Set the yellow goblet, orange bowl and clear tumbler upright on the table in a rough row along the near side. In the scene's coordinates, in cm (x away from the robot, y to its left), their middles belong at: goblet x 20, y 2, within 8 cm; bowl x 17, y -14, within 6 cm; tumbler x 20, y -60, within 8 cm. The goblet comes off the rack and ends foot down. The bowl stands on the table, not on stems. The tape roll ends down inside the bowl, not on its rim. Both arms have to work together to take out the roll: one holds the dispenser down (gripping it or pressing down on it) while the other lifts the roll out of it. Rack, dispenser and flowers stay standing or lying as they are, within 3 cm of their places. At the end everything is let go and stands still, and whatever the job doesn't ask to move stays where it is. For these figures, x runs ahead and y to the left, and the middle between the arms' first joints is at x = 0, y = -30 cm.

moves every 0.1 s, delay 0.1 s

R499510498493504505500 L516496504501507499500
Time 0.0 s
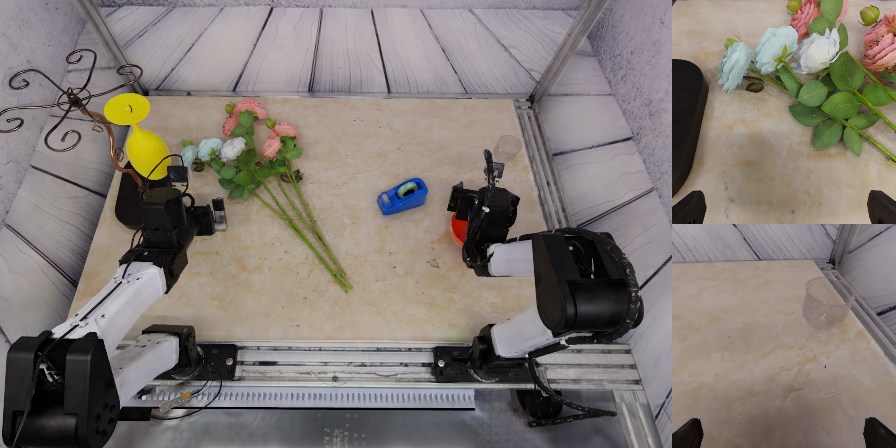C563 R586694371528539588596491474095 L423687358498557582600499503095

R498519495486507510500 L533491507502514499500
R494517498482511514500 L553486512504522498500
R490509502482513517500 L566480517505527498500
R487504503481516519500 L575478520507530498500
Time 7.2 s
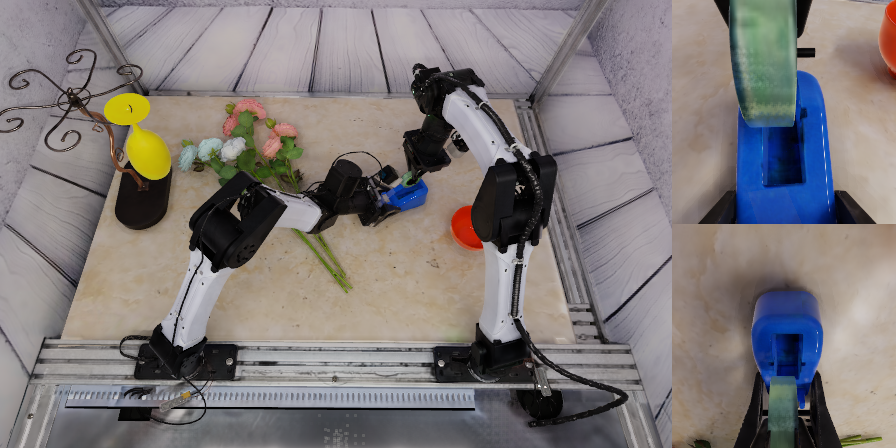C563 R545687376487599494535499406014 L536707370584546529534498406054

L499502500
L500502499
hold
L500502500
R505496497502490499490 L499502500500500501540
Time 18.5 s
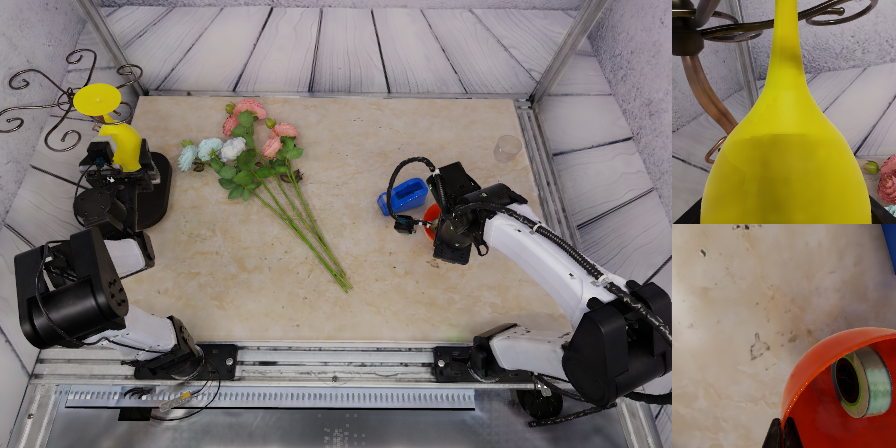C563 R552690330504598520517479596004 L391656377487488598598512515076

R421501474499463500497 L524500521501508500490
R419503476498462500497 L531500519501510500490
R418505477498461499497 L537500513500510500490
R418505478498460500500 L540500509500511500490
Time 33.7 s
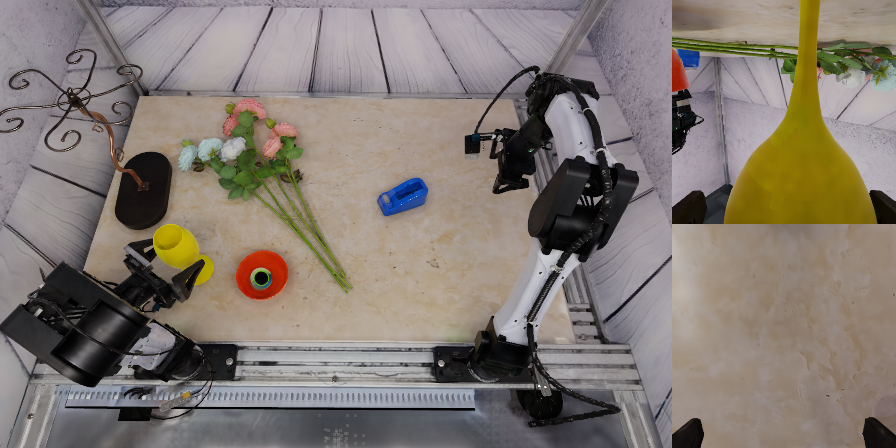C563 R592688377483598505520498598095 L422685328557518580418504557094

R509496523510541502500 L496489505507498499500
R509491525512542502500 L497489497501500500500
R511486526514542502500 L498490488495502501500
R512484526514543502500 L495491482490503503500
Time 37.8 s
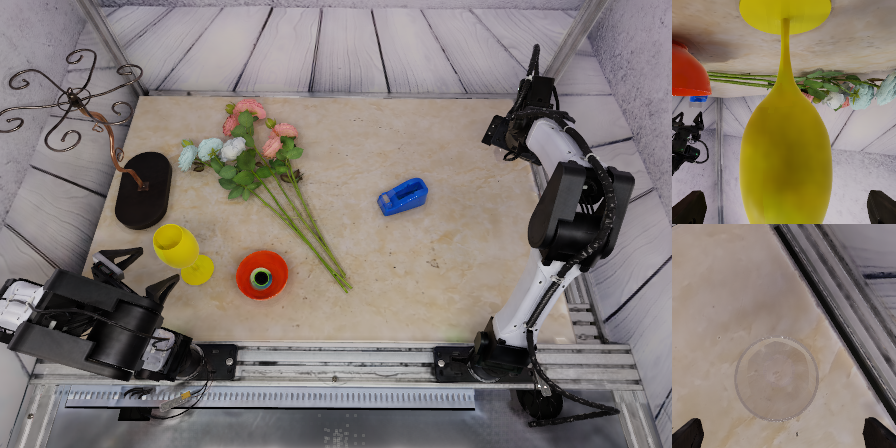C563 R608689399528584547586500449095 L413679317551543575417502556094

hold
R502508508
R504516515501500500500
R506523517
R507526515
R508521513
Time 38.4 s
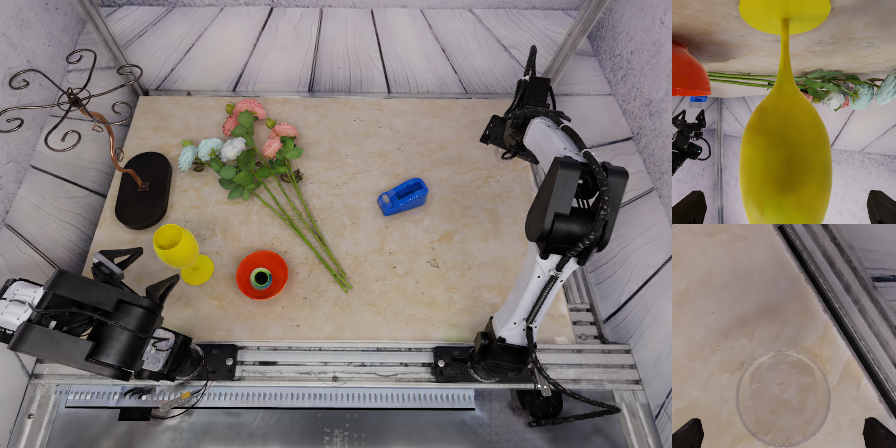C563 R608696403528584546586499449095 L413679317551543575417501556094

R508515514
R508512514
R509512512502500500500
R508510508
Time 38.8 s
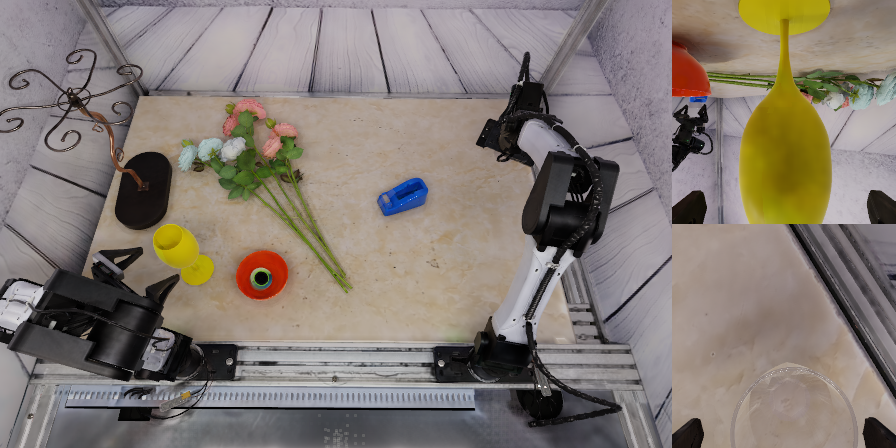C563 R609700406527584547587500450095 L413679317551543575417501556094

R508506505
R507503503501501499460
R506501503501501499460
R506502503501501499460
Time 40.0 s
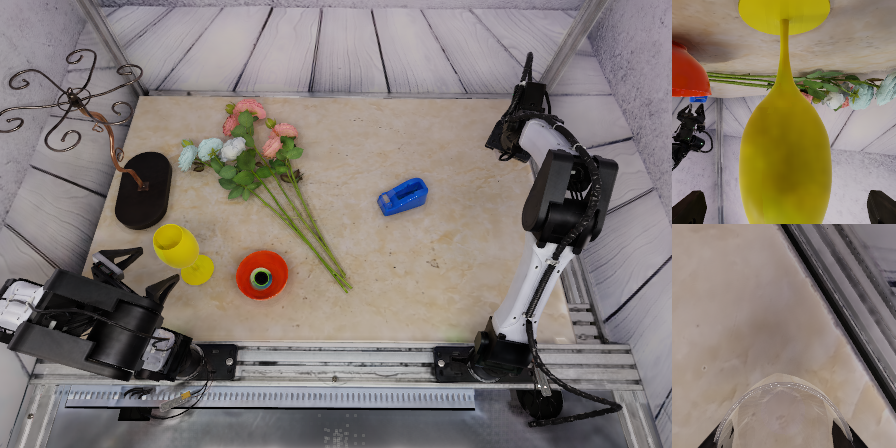C563 R611699408528584547586500450059 L413679317551543575417501556094

R498489498
R498493496
R498492497
R498492498
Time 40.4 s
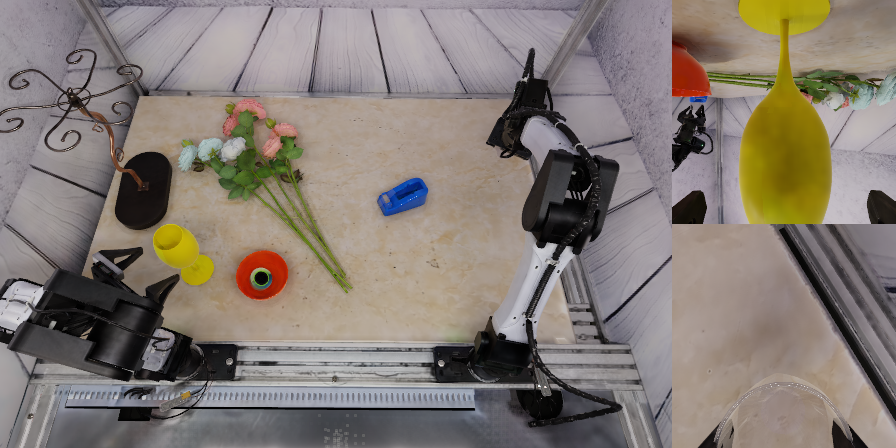C563 R611699408528584547586500450059 L413679317551543575417501556094

R498492498
R499491500
R499490501
R499490501
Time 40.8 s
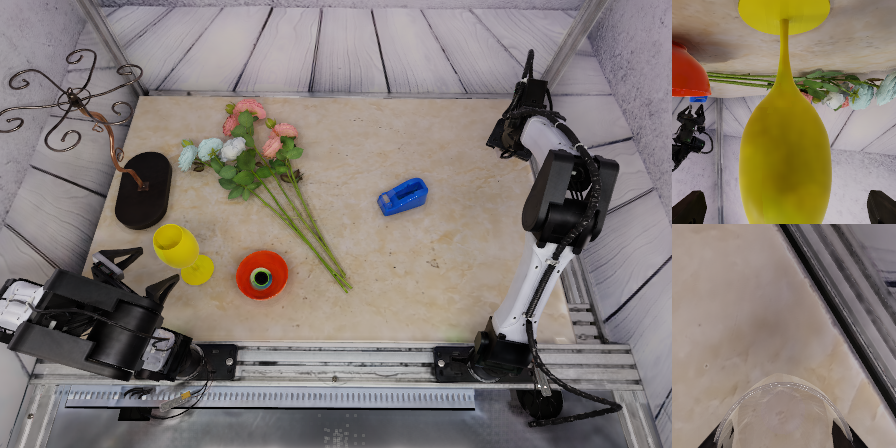C563 R611699407527585546586499450059 L413679317551543575417501556094

R500490502
R500492501
R501495501
hold
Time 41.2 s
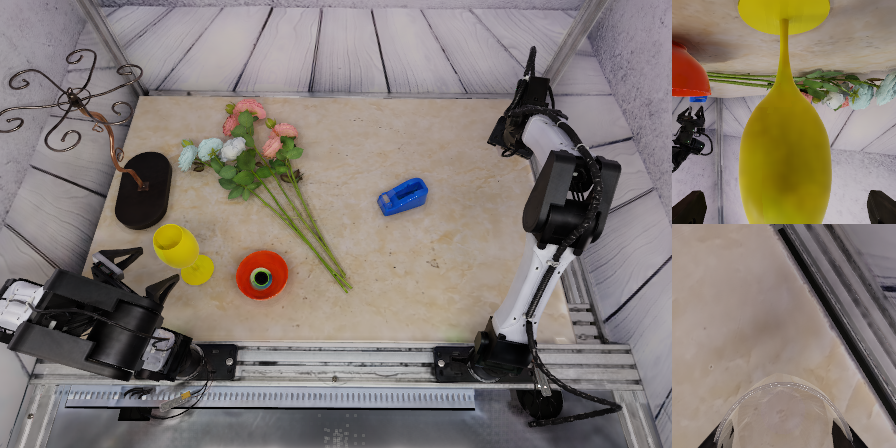C563 R611697407528584547586500450059 L413679317551543575417501556094

hold
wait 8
R495496490501501500490
R491490480502501499490
R483491459
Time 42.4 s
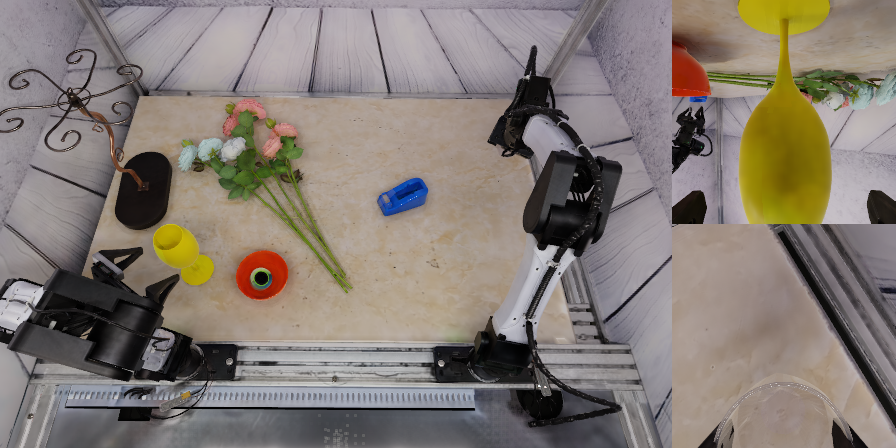C563 R610696405528584547586500449059 L413679317551543575417501556094

R477490448
R471494439502501500490
R469499436501502500490
R470503432
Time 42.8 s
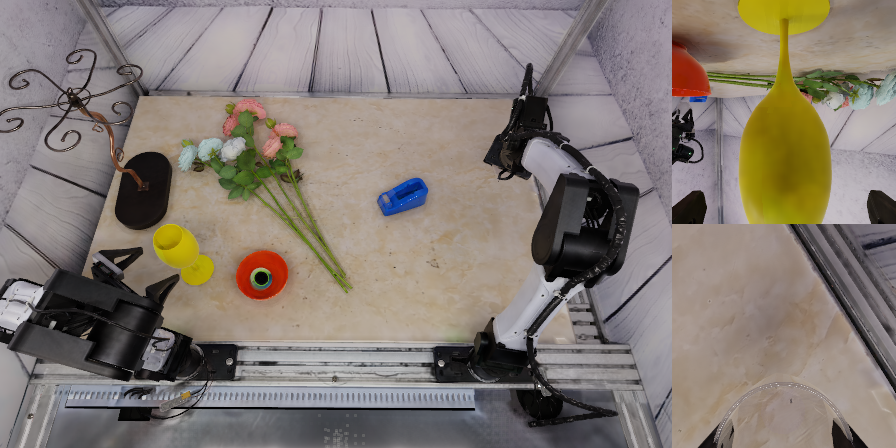C563 R602693385528583547586499449059 L413679317551543575417501556094

R471505430499503500490
R472506428498504500490
R473507427498504500490
R474510423496505500490
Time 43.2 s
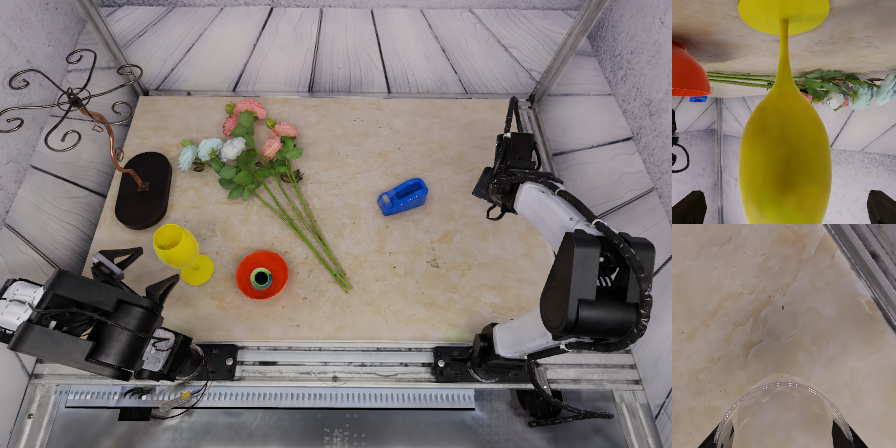C563 R593692365528583548586500449059 L413679317551543575417501556094

R476513419494506500490
R478513421494507499490
R480514422494507499490
R481518434495505499490
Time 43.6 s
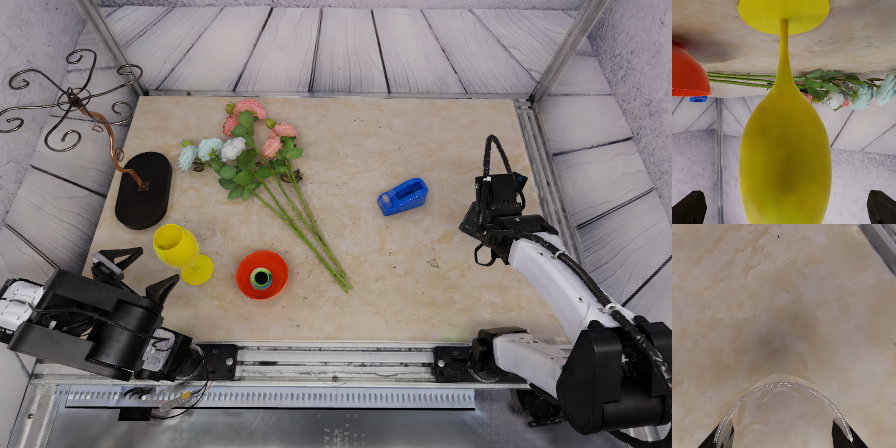C563 R580691341527582551586503449059 L413679317551543575417501556094

R483522445496503499490
R490527460496502498490
R497529471495502497490
R505527480494503496490
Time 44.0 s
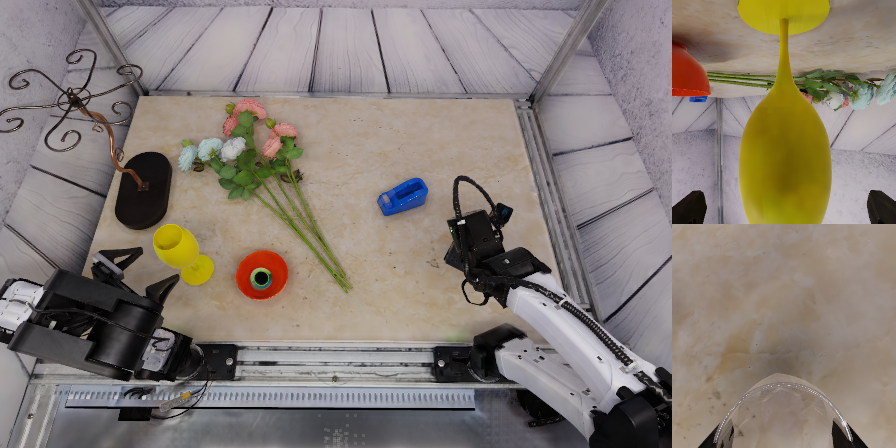C563 R573696329524582552587505452059 L413679317551543575417501556094

R507524485494503496490
R507518490495503496490
R506513493496502496490
R505510494497501496537
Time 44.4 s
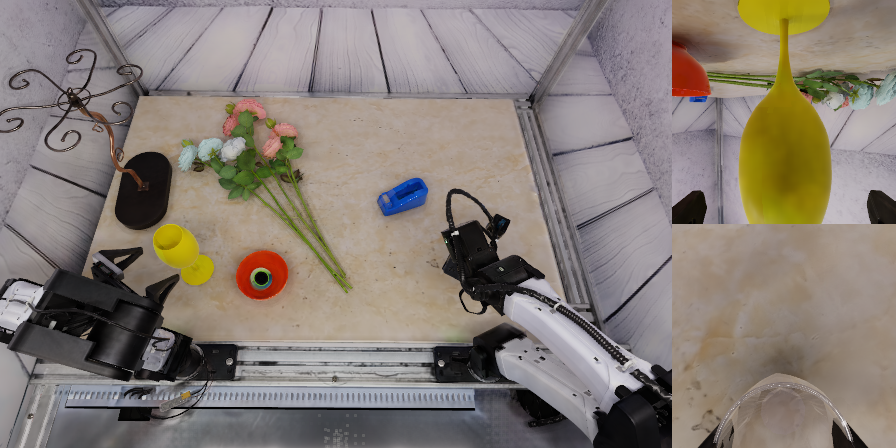C563 R574699327526583550586504450059 L413679317551543575417501556094

R505509494497501496537
R505509493497501496531
R505510492496501496500
R505509493496501497500
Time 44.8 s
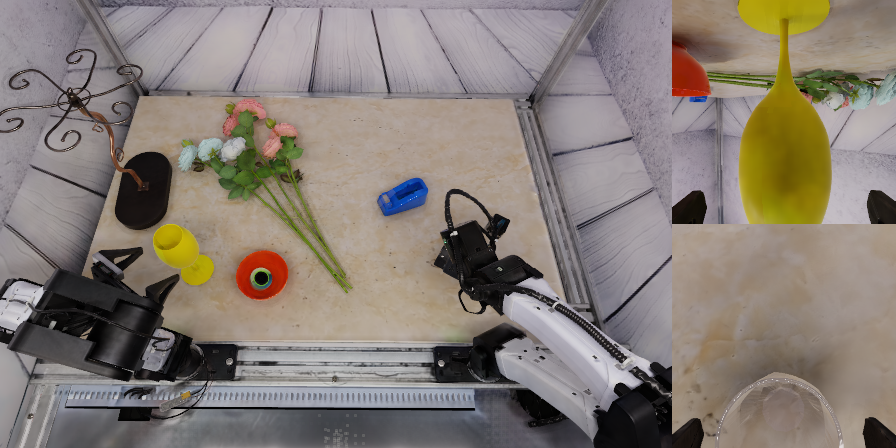C563 R574700327527582550586503450095 L413679317551543575417501556094

R504506495497500498500
R503503496
R504495486497502498500
R505487475495505497500
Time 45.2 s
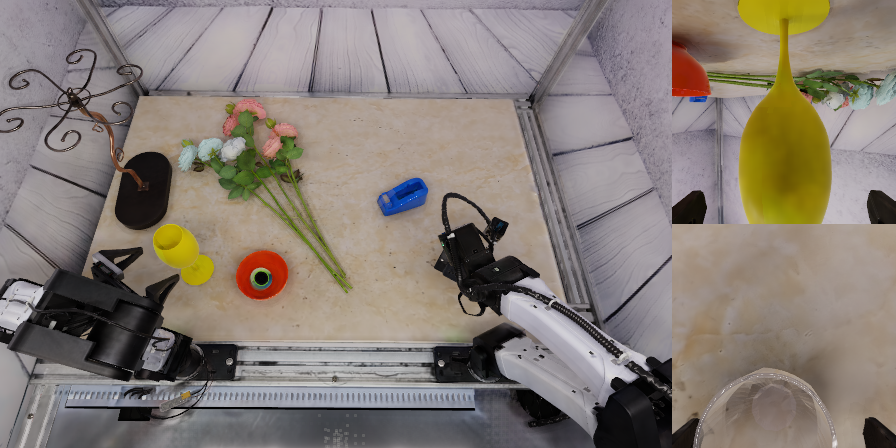C563 R575701325529583547586499449095 L413679317551543575417501556094

R500475474496504498500
R495465479499504499500
R491463487502502501500
R489467490502500501500
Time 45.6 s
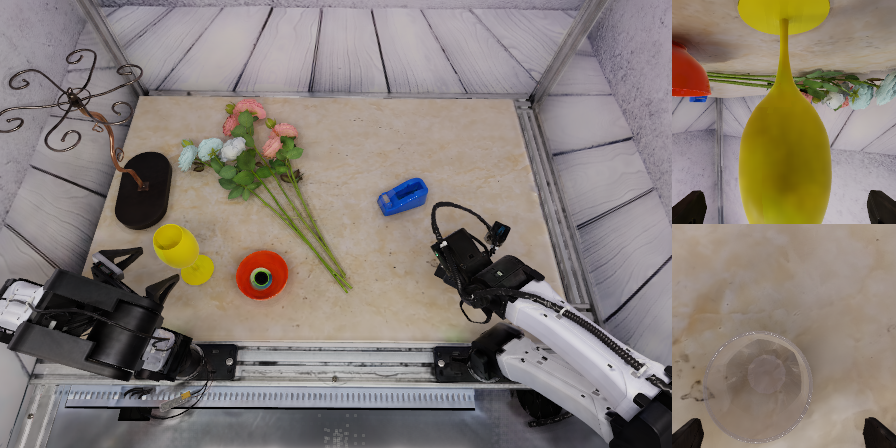C563 R571693319529583547587498450095 L413679317551543575417501556094

R495479492
R500487495
R503493496
R502494498
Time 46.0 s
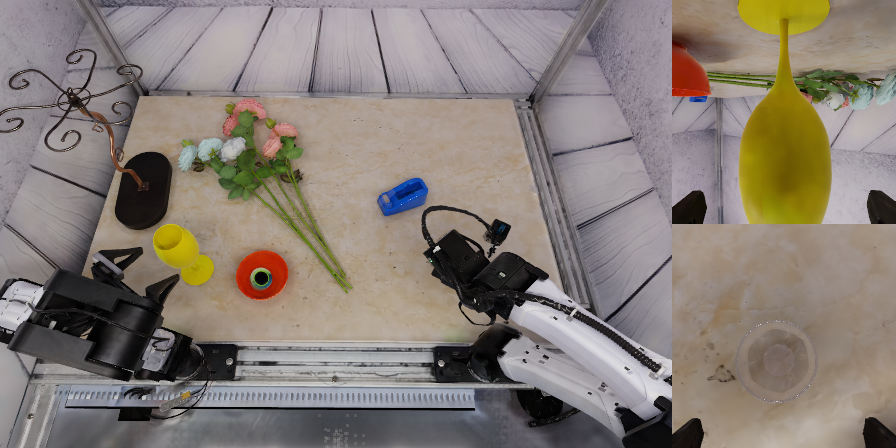C563 R570690318528583548587499450095 L413679317551543575417501556094

R501493500
R500493501
R499494501
R500496501
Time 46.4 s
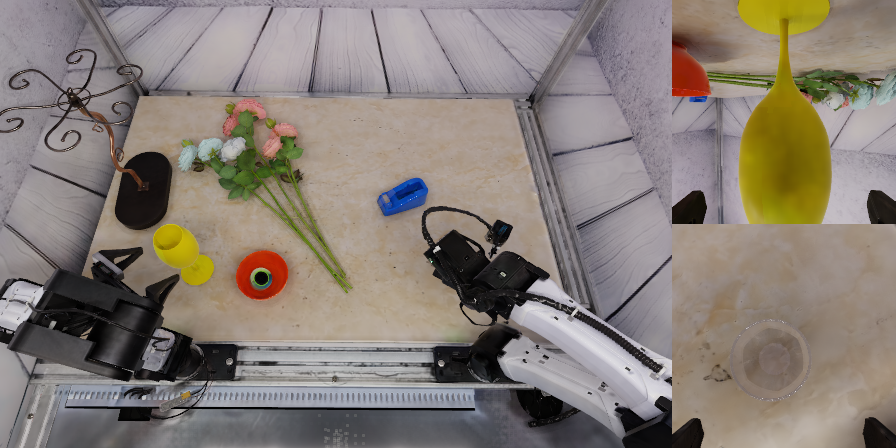C563 R570688317529583548586499449095 L413679317551543575417501556094

R500498500
hold
hold
hold
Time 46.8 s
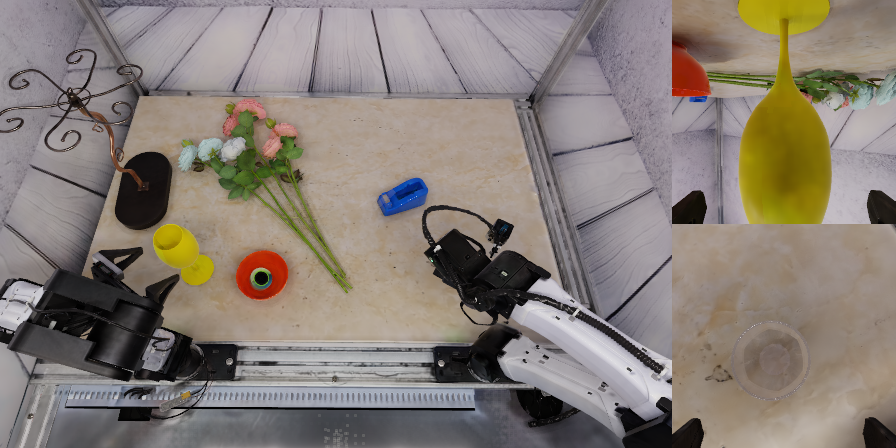C563 R570688317529583548586499449095 L413679317551543575417501556094

hold
hold
hold
hold
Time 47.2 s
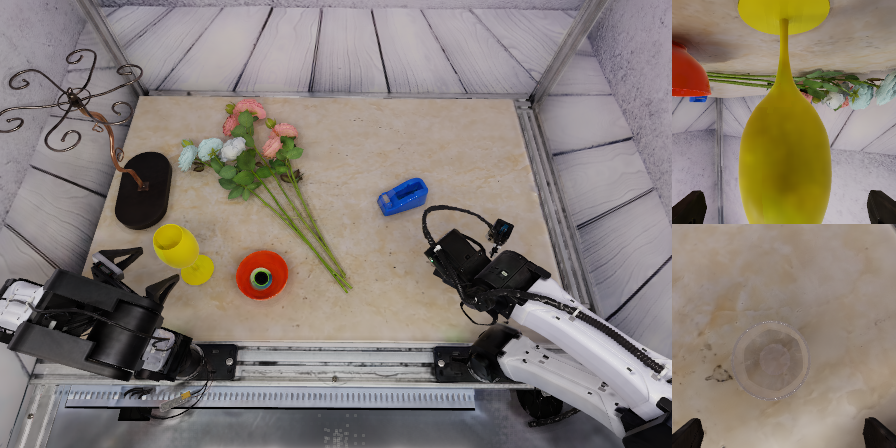C563 R570688317529583548586499449095 L413679317551543575417501556094

hold
hold
hold
hold
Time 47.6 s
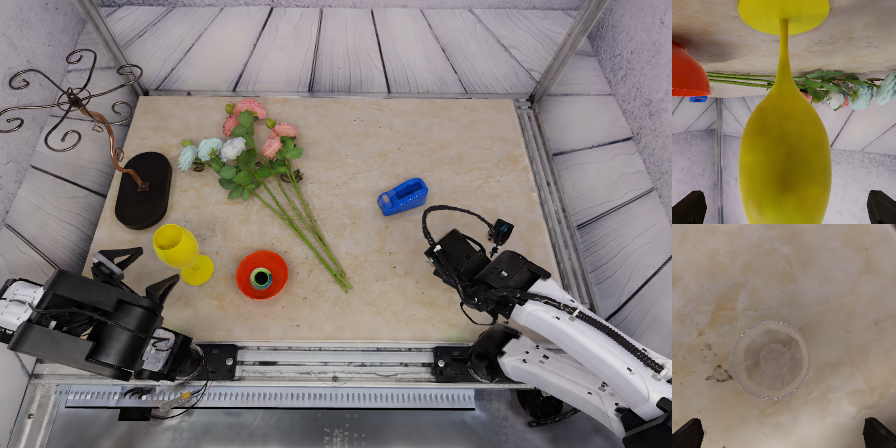C563 R570688317529583548586499449095 L413679317551543575417501556094

hold
hold
hold
hold
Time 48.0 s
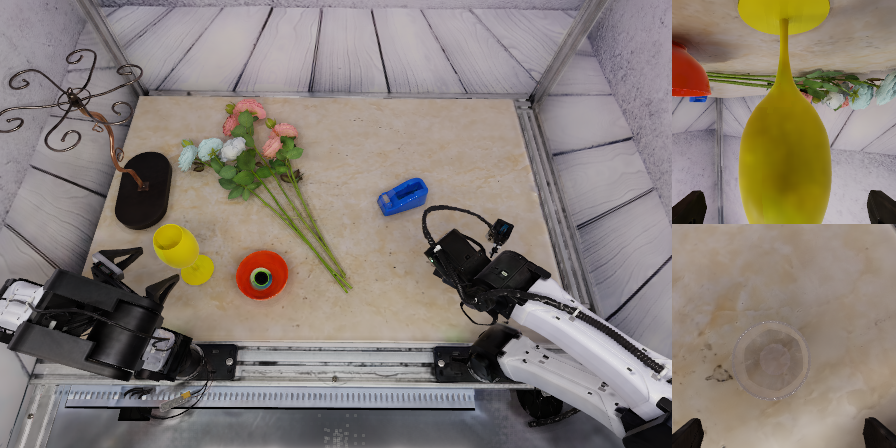C563 R570688317529583548586499449095 L413679317551543575417501556094

done
